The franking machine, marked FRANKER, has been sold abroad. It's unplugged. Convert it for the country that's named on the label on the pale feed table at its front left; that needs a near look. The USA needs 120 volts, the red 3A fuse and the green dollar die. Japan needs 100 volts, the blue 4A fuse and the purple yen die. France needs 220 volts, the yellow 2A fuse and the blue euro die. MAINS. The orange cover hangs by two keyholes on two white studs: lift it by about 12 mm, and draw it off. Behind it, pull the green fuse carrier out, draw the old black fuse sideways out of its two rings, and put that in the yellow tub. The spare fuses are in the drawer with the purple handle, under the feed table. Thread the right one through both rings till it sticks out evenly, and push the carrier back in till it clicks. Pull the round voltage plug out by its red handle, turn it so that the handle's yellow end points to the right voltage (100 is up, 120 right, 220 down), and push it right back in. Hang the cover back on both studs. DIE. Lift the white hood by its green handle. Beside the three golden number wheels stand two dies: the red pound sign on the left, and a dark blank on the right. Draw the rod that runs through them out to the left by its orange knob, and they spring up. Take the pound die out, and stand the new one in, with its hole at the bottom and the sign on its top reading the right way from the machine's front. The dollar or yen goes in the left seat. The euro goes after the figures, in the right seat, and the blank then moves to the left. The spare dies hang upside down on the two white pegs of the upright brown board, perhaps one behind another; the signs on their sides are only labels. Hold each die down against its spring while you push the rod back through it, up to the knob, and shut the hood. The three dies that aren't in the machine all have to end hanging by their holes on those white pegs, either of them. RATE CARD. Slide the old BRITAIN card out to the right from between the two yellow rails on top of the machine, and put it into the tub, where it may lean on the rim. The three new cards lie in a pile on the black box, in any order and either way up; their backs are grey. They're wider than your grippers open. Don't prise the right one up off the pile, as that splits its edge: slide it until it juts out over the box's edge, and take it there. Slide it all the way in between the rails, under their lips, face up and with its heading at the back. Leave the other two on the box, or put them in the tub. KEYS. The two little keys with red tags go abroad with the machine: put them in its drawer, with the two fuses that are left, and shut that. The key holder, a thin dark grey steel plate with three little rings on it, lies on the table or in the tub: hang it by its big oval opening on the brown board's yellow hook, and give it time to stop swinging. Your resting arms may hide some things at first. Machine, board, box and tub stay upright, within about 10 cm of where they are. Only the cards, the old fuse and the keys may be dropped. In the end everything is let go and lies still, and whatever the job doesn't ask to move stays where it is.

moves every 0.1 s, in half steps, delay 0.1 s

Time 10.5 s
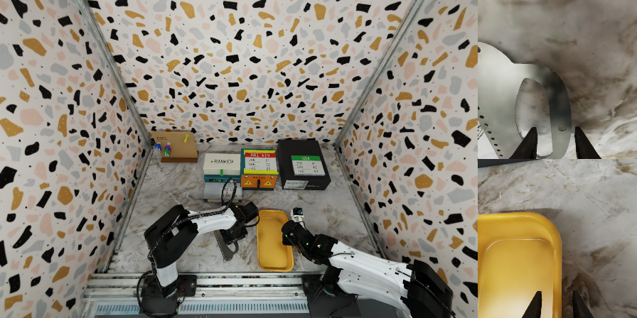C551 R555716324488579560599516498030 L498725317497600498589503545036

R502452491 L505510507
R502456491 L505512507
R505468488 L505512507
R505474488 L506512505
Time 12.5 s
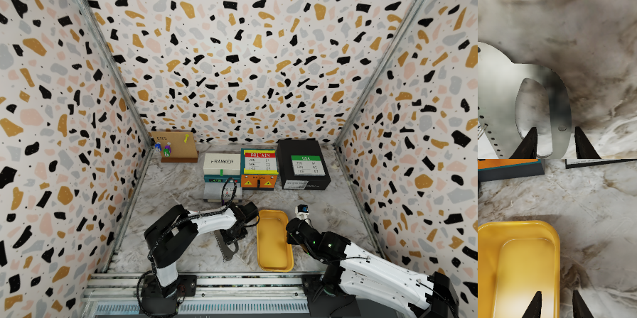C551 R557704322488579560599516498030 L498725317497600498589503545036

L505512507
L505512507501500498492
L505512507501500498492
L503510505503500500484
L500510503502500501484
L497510500500500503485
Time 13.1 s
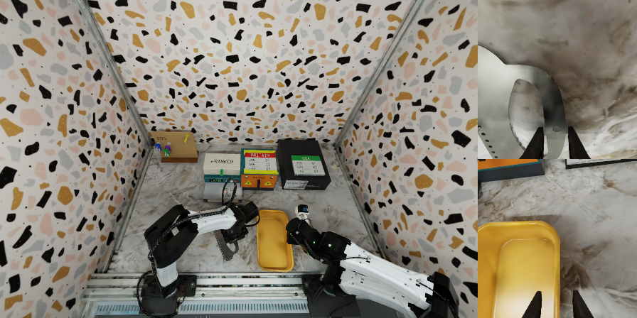C551 R557704322488579560599516498030 L499726318499600499589501545021

L496510502500500503488
L496510502500500503492
L497510500500500503492
L497502500500500503492
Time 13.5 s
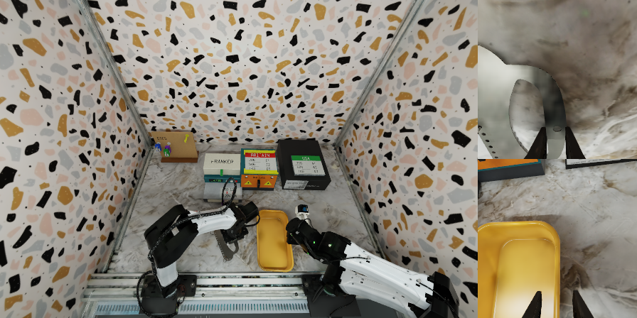C551 R557704322488579560599516498030 L499726318499600499589501545018

L497496500
L496480502
L496462502
L499436502
L499410502
L499386502
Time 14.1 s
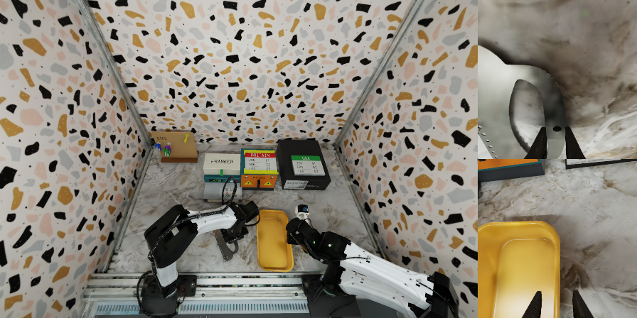C551 R557704322488579560599516498030 L499724318498600498589503545018

L494368500
L488354495
L484350491
L479386487
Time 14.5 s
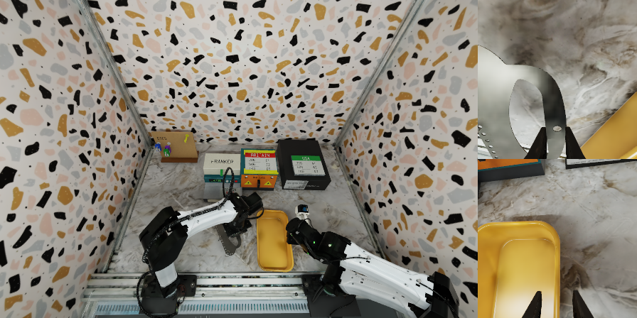C551 R557704322488579560599516498030 L502709320500600499589501545018

L473424485
L460454500506502500490
L453458523512504492490
L446456546522510484490
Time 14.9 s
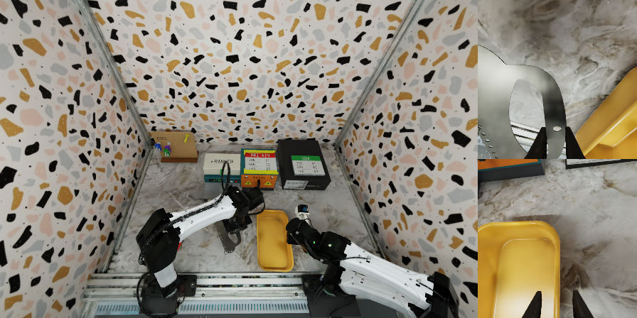C551 R557704322488579560599516498030 L500702320499600499590502544018

L444452568530512478490
L451454574534516476490
L456454578538520478490
L459456581541522480490
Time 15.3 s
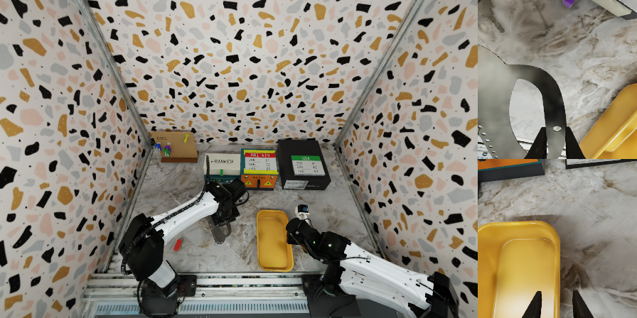C551 R557704322488579560599516498030 L490700329506600507590491543018

L463454579541522480490
L465452583544522483490
L466450585549522484490
L471448581549520484490
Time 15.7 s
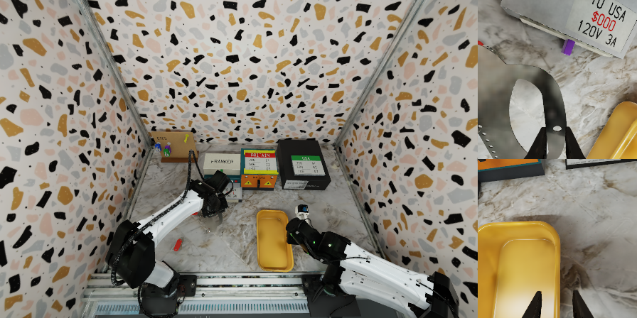C551 R556704322488579560599516498030 L481699340513597521591480536018

L470444583552520487490
L472440590555520489490
L475438587553518491490
L472436590556518493490
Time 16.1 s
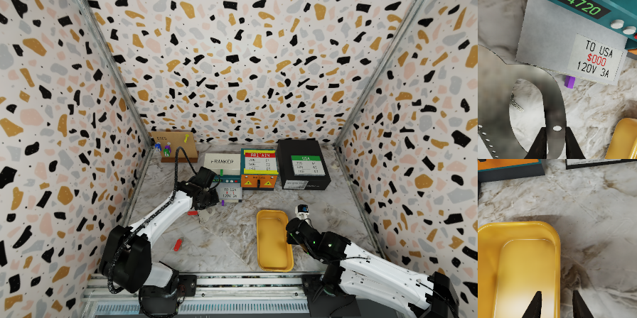C551 R556704322488579560599516498030 L473699350517592535592472528018

L471432594559516496490
L473430588558516497490
L474424594561514500490
L473420598564514503490
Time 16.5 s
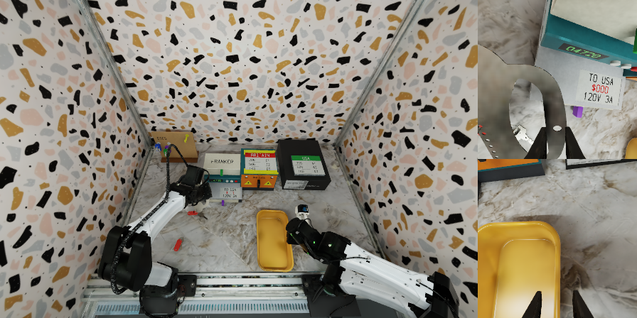C551 R556704322488579560599516498030 L466699360518586549593470519018

L475422590560512504490
L471424594562510509490
L468428600562508511490
L472430590556506512490
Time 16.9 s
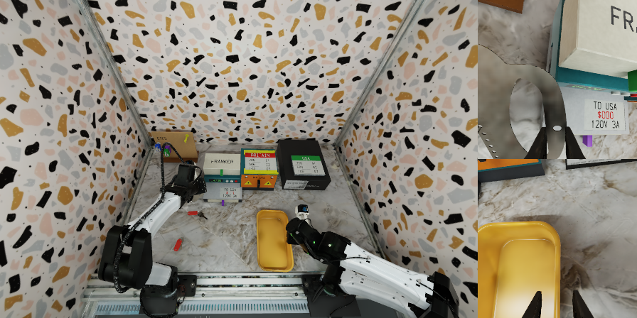C551 R556704322488579560599516498030 L459697370517576563595470511018

L467426593558504516490
L465416597562504520490
L468416589559502517490
L459416592559500520490
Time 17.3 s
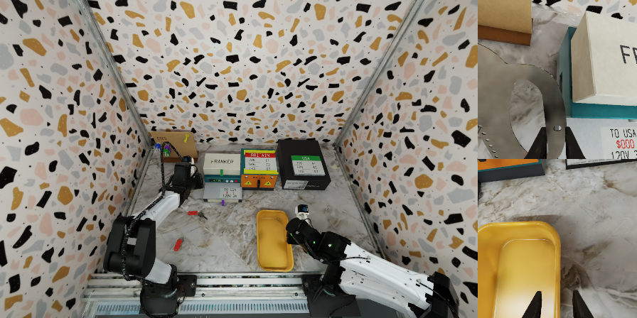C551 R556704322488579560599516498030 L454698380513566574597476505018

L457410595563498526490
L463410585557498523490
L463406582557496523490
L466398579557496523490
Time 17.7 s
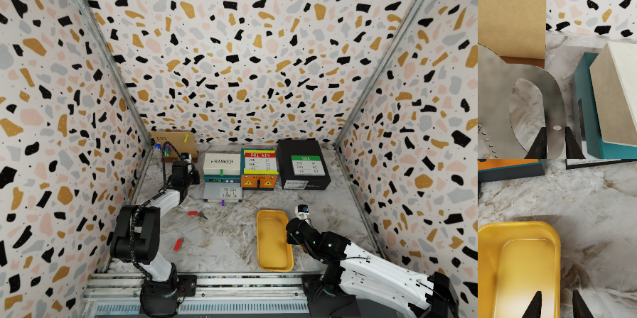C551 R556704322488579560599516498030 L448699389506556582599486503018

L466398579557496523490
L472398569552496519490
L482392554548498512490
L490386545542498507490
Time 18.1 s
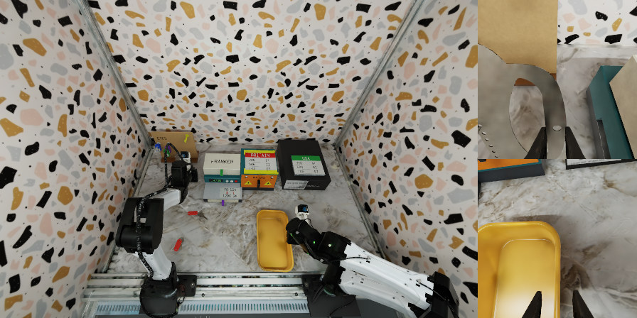C551 R556704322488579560599516498030 L443701396500549587600495503018

L495388546539500504490
L496396550534500503490
L497398556533500502490
L498402554533500502490
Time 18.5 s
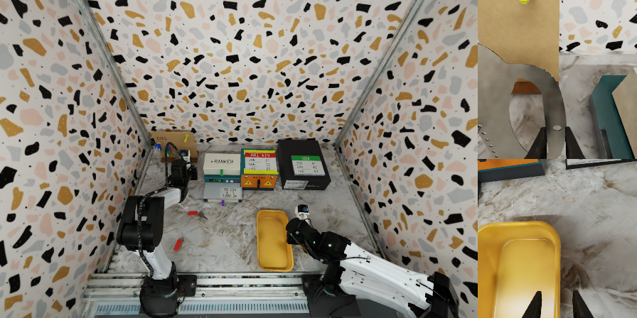C551 R556704322488579560599516498030 L443699398499545589600496502018

L498404551531500501490
L498406548530500502490
L498406548530500502490
L499404547530500502490
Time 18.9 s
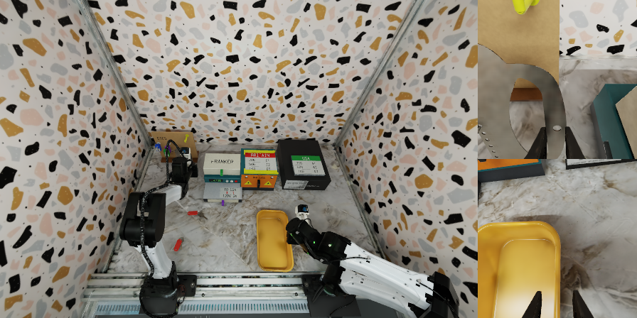C551 R556704322488579560599516498030 L443698402499544590600497502018

L497408540528500501490
L497410534528500501490
L496410529528500501490
L498410527528500501490
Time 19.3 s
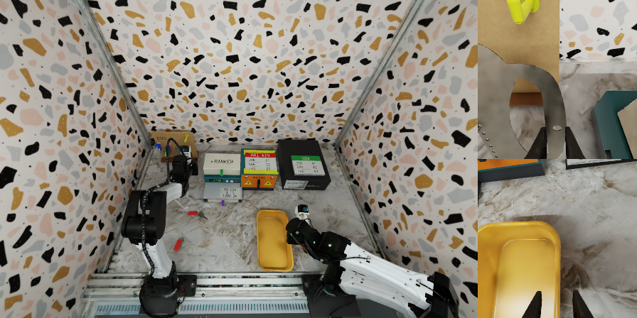C551 R556704322488579560599516498030 L443698404499544590600497502018

L498410527528500501490
L498410527528500501490
L499414526526500501490
L498430517521500500490
L499452507514500499490
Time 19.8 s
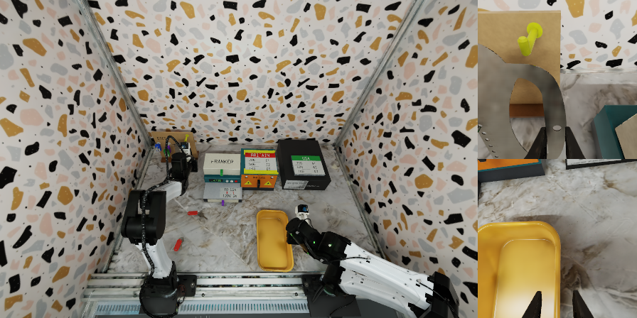C551 R556704322488579560599516498030 L443692407499537593600497502018

L500470500508500499490
L500478497
L500486497
L501494498
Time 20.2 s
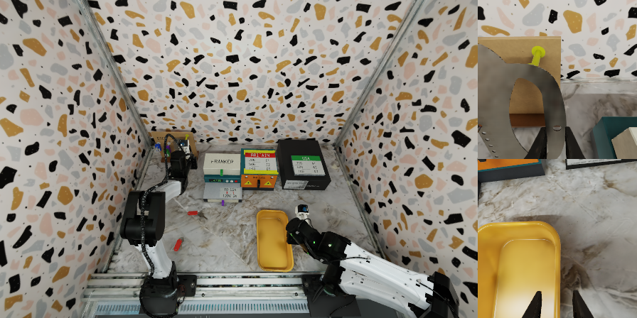C551 R556704322488579560599516498030 L442687408499532595600497502018

hold
L501508498
L501508498
L501508498
L501508498
L501506498
L501506498
L501506498
L501506498
L500504503
L499502507
L498500517500500500490
L499496526
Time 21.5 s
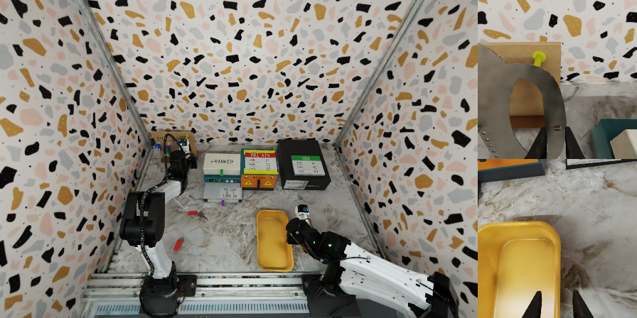C551 R556704322488579560599516498030 L442686408499531595600497502018

L500500537
L499514544497500500490
L499530547493500502490
L499538544490500502490
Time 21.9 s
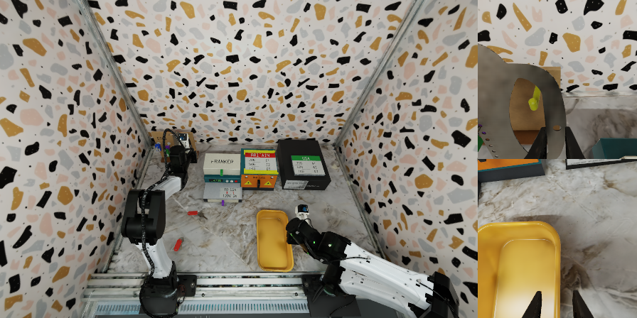C551 R556704322488579560599516498030 L443681414499527596600496502018

L499536544489500501490
L499530541492500501490
L496530531492500501490
L497534519492500501490
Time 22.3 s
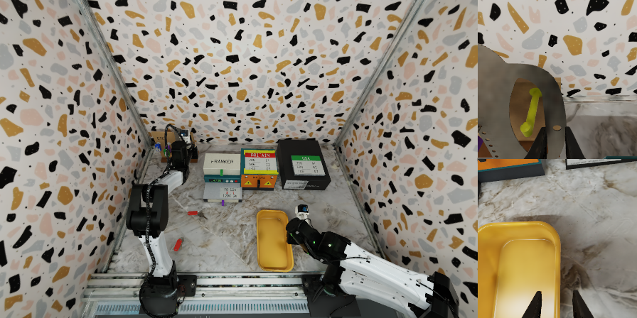C551 R556704322488579560599516498030 L443681420499527596600496502018

L496536510489500501490
L499540507489500501490
L499542507492500501490
L500546506492500501490
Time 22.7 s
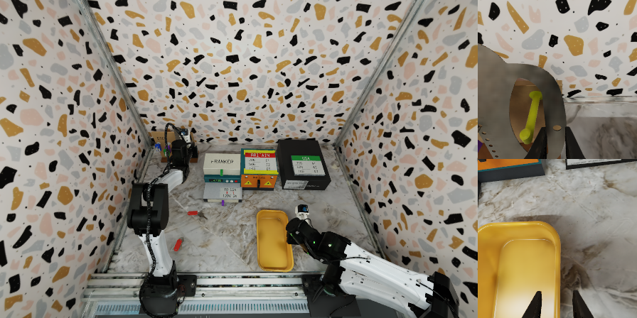C551 R556704322488579560599516498030 L443681421499528596600496502018

L500552506492500501490
L500552506494500500490
L500554503494500500490
L502554501
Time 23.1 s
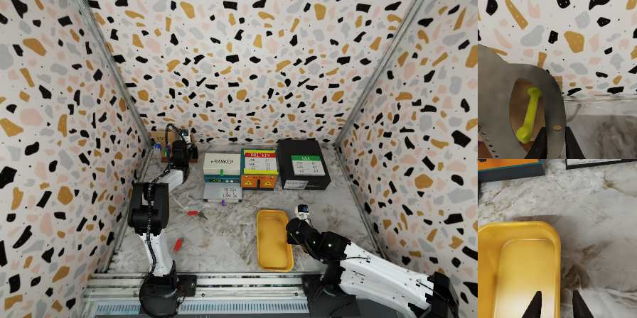C551 R556704322488579560599516498030 L443683421499528596600497502018

L500556500494500500490
L500552500494500500490
L500550500494500500490
L500546500494500500490
